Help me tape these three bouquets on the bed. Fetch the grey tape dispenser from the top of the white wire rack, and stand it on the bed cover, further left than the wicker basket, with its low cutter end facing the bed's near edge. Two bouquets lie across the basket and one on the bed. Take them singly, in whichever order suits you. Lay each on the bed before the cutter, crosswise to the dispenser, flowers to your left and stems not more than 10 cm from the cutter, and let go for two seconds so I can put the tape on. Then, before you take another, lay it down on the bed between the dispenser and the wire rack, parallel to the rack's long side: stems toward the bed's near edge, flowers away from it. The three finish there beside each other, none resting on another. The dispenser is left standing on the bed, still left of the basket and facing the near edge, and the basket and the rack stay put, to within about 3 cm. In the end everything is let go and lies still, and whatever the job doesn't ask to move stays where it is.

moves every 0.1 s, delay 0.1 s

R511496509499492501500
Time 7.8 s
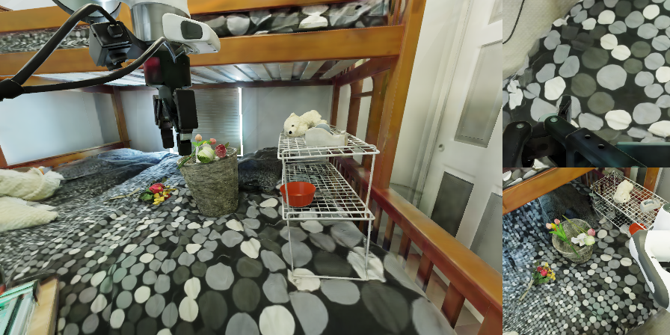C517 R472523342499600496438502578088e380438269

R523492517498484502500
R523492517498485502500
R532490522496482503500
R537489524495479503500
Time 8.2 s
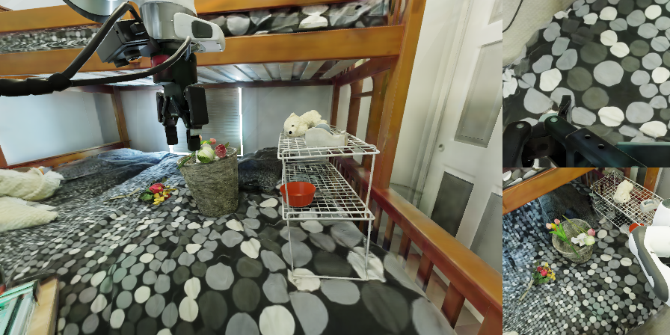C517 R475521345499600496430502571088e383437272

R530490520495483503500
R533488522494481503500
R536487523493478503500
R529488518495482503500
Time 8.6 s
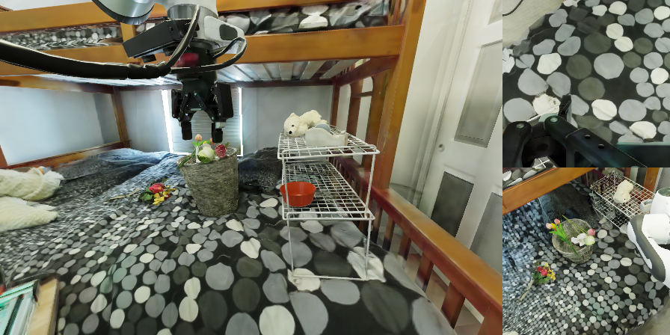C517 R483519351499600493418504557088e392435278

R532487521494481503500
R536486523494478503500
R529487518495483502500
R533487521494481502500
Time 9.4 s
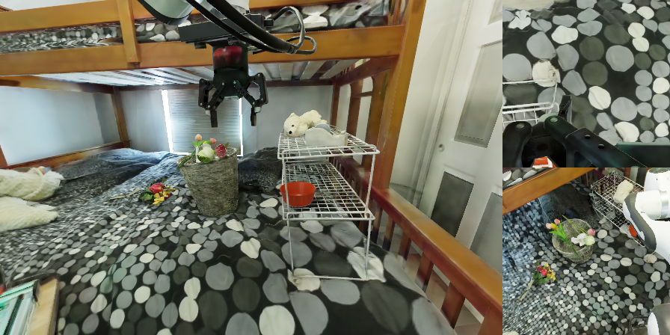C517 R498514363501599485403505523088e408435293

R530488519495482501500
R533487522494481500500
R536487523494479500500
R529488519495483500500
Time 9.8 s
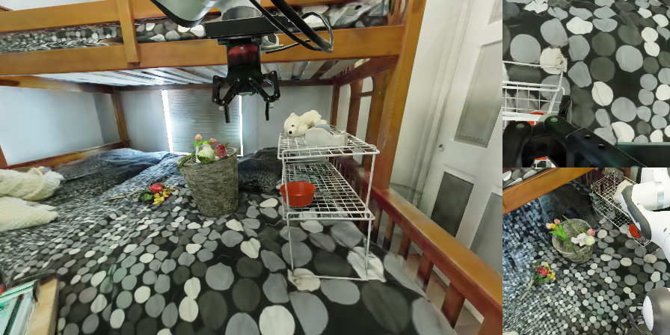C517 R506511369505598482400506504088e414437299

R533488522494481500500
R536488524494479500500
R541487529493475499500
R544488532493473499500
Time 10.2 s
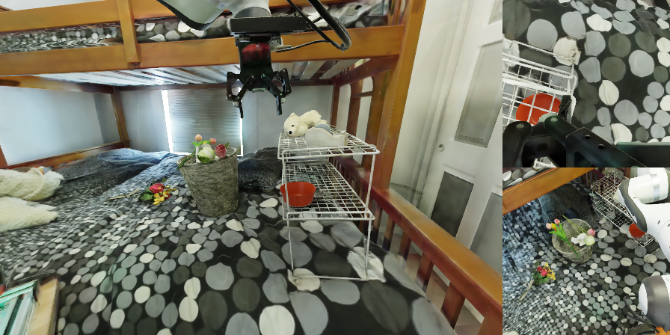C517 R514509374510597480402507484088e420440306

R546489534493472498500
R546490535493472498500
R547491535493472498500
R547492535494473497500
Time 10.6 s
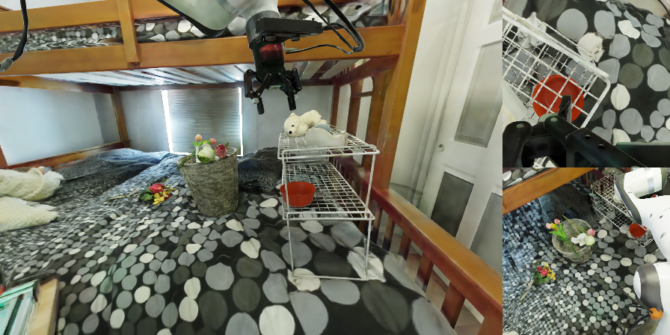C517 R524507382517596478408507460088e426445313

R547493535494473497500
R548494535495473497500
R537495527497480498500
R536495526498481497500
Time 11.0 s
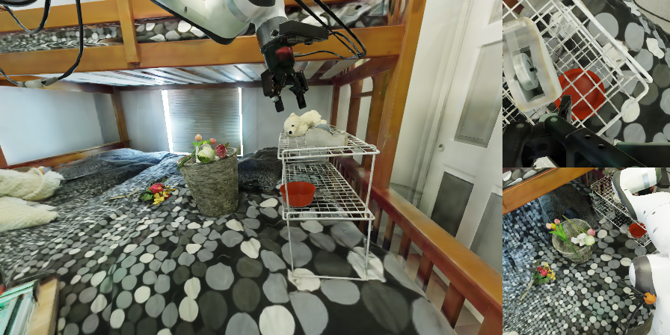C517 R536506392526594479424507435088e434452321

R534495523498482497500
R534494523499482496500
R527495519500487497500
R525496517500489497500
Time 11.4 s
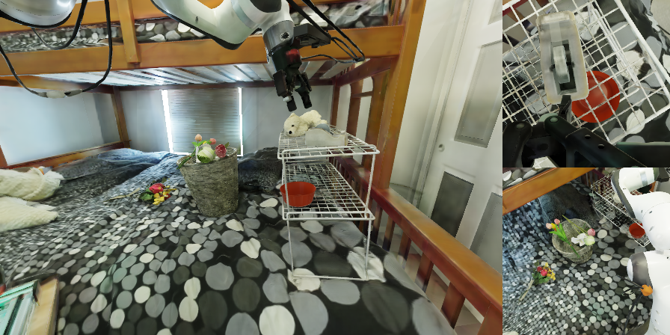C517 R544506397531593481436506423088e439458325

R522495516500490498500
R522495515501490497500
R520495514501491498500
R519496512501492498500
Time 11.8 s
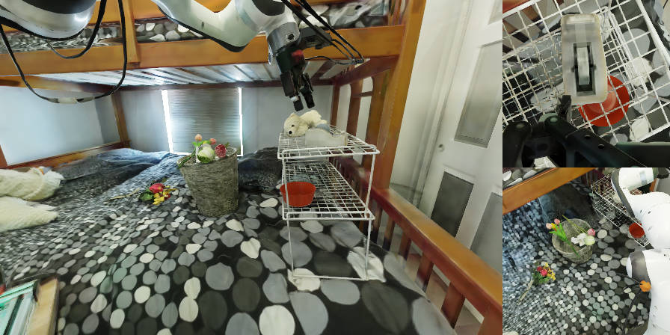C517 R548506400534593483444506418088e441461328

R518496512501493498500
R517496512501493498500
R516496512501493497500
R514496510501494498500
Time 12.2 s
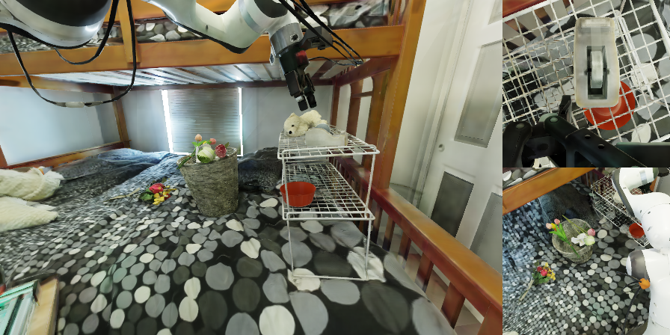C517 R551506402536592485449506414088e443464329

R512496508501496498500
R510496506501497498500
R508496505
R507497504
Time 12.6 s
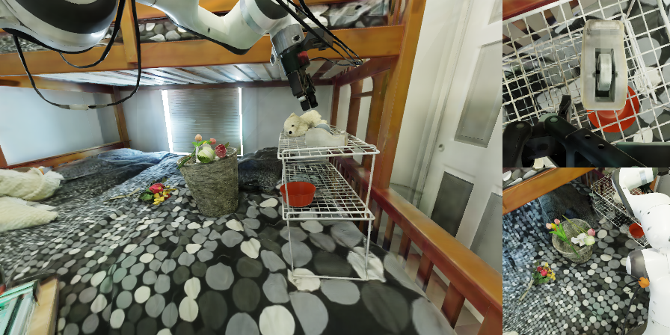C517 R552506403537592486451506413088e444465330

R507496504
R506497503
R505498502
R503500502
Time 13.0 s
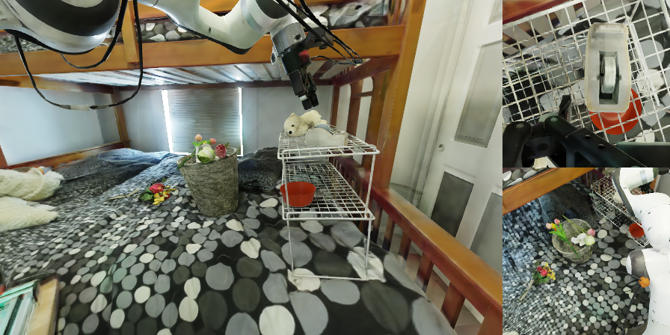C517 R553505404538592487452507412088e444466330

hold
hold
hold
hold
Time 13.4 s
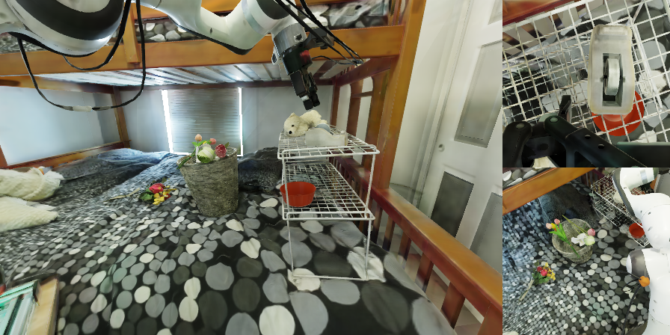C517 R554505404538592488453508412088e445466330

hold
R504513497500499501500
R509527494501499502500
R512534492
R513543490
R513546491
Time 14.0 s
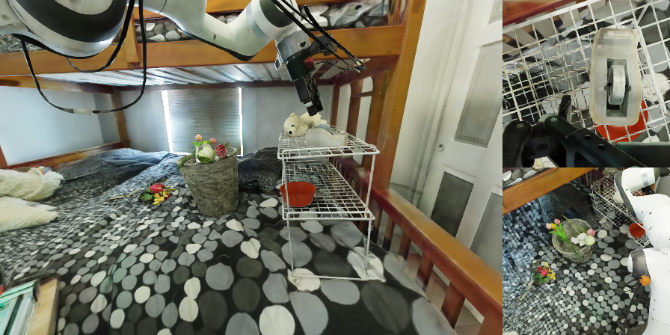C517 R558511404539591488453508412088e446467330

R508539493
R504532495
R502526496
R500519496
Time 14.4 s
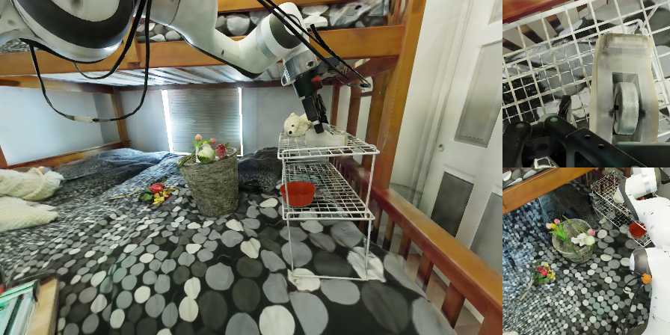C517 R562522402538592488454508412088e449469329

R499515496
R498510496501500502460
R496506497501500501460
R496504497501500501460
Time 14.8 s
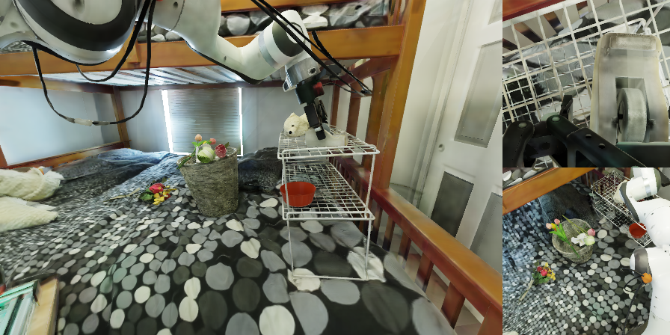C517 R563526402538592488454508411081e449470329

R495503498501500502460
R494503497500500502460
R494503497500500502460
R494503498500500502460
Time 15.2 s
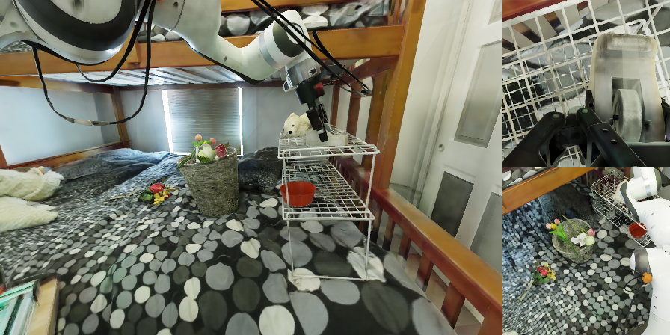C517 R564526401538592489454508411050e449470329

R494503498500500502460
R494503498500500502460
R494503498
R494503498
